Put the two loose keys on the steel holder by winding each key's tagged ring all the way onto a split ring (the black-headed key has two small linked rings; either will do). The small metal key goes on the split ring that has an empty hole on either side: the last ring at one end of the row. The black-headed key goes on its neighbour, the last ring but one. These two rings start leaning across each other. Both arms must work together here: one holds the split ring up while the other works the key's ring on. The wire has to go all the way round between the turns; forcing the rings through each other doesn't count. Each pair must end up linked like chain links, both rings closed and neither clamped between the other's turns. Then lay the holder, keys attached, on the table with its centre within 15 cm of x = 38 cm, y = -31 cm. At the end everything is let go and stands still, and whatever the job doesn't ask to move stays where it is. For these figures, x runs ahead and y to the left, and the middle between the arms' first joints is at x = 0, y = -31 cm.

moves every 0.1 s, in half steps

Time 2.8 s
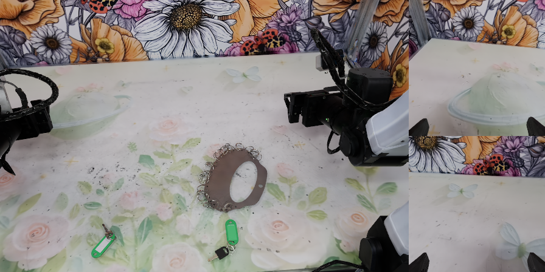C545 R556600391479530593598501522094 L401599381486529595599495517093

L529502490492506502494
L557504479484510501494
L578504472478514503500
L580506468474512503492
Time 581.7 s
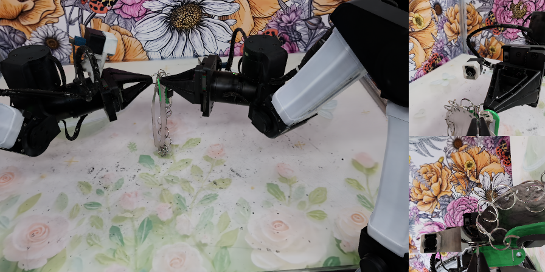C545 R478578373402498521496599488001 L474576371588505548548499412003

R500474496492506508500 L506466498502512492500
R500482498494504506500 L504476498502510494500
R498490498494502504500 L504484498500508496500
R498498496494500502500 L504490498500508498500
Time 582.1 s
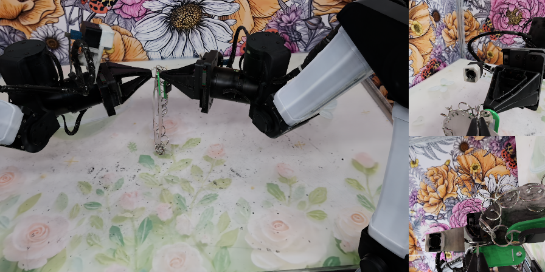C545 R478575373403496523493599487001 L475573371589502546546499411003

R498502496494500502500 L504494498500506500500
R498502496494498500500 L504494498500506500500
R498502496494498500500 L504494498498506500500
R498504498494498500500 L504496498498506500500
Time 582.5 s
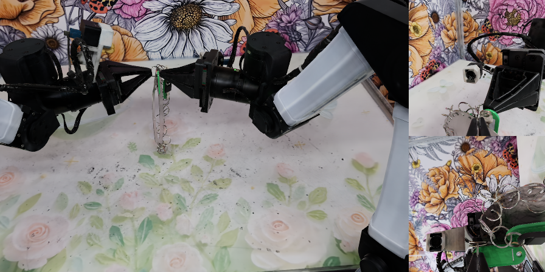C545 R478574373403495524491599487001 L475573371589502545545500411003

R498506498494498500500 L504498498
R498508498494498498500 L502502498
R498510498 L502504498
R498510498 L502504498
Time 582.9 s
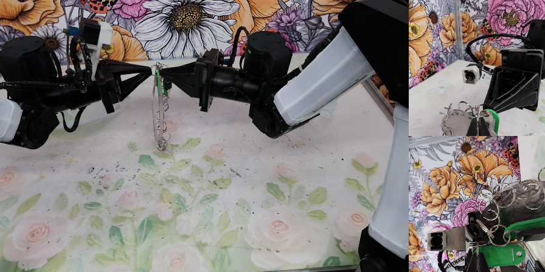C545 R478573373403494524491599486001 L475572371590502544544499410003

R498508498 L502504498
R498508498
R498506498
R498504498
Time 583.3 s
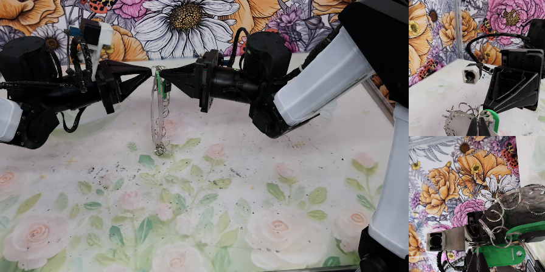C545 R478574373403495524491598485001 L475573371590502544544498410003

hold
hold
hold
hold
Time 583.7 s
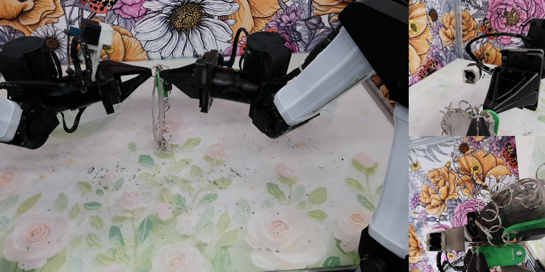C545 R478574373403495524492598485001 L475573371590503544544498410003

hold
hold
hold
hold
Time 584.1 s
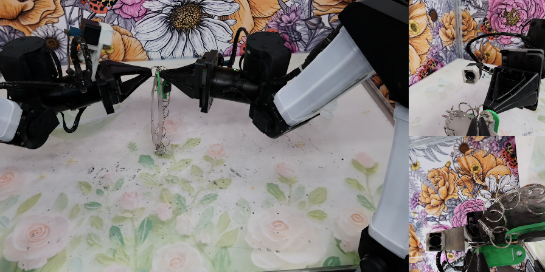C545 R478574373403496524492599485001 L475573371590503544544498410003

hold
hold
hold
hold
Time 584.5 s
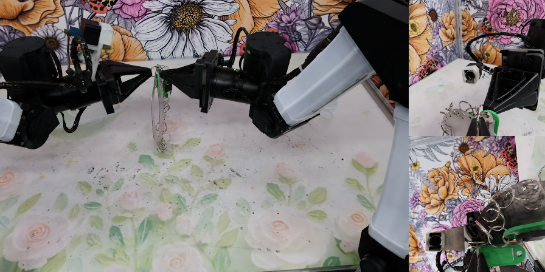C545 R478574373403496524492599485001 L475573371590503544544498410003

hold
hold
hold
hold
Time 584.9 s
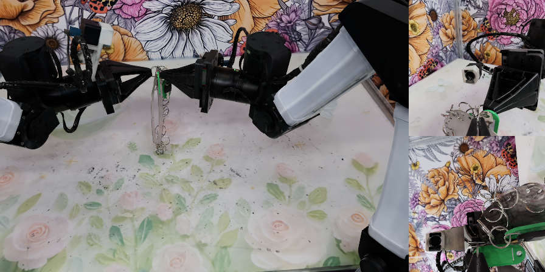C545 R478574373403496524492599485001 L475573371590503544544498410003

hold
hold
hold
hold
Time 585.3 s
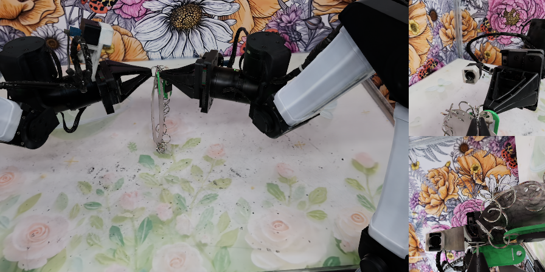C545 R478574373403496524492599485001 L475573371590503544544498410003

hold
hold
hold
hold
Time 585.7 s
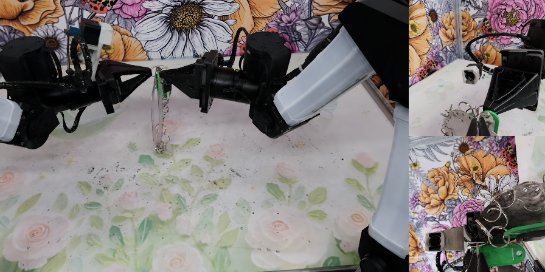C545 R478574373403496524492599485001 L475573371590502544544498410003

hold
hold
hold
hold
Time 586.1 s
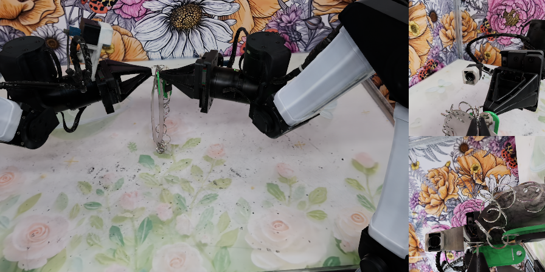C545 R478574373403496524492599485001 L475573371590502544544499410003

hold
hold
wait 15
R502492498500502502500 L502492498502502498500
R506486496498504504500 L504484494502504496500
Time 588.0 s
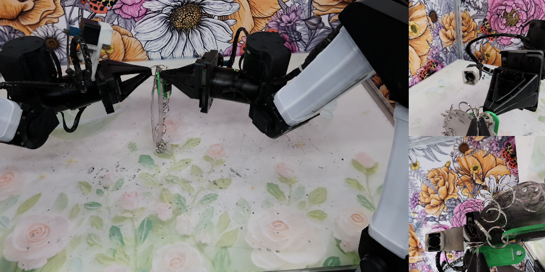C545 R478574373403496524492599485001 L475572371590502544544499410003

R508476492498506506500 L508474492504506494500
R511470491498508506500 L511466491504508494500
R513462491498510508500 L513458489504510492500
R515456491497512510500 L515452489504510492500
